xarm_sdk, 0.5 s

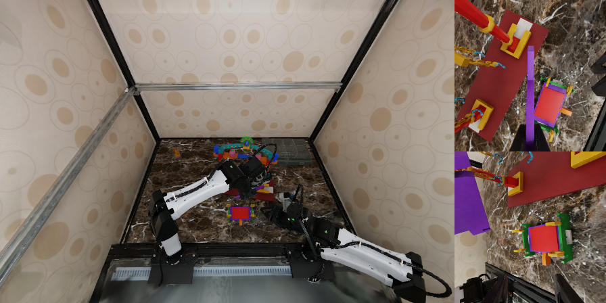R 146 -112 144, 54 64 -56, -11 -60 -79, 43. L 217 -34 223, 25 -32 -91, -94 -29 -15, 5. Camera -126 71 897, 65 -2 -76, -2 -100 0
right.set_servo_cartesian([145.6, -112.4, 144.0, -125.1, -14.5, -30.1])
right.set_gripper_position(397)
left.set_servo_cartesian([216.9, -34.4, 222.6, -170.4, -22.0, -76.4])
left.set_gripper_position(48)

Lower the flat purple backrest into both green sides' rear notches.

right.set_servo_cartesian([147.9, -112.3, 144.6, -124.7, -14.5, -31.2])
right.set_gripper_position(401)
left.set_servo_cartesian([217.7, -7.9, 137.5, -180.1, 0.3, -91.3])
left.set_gripper_position(0)
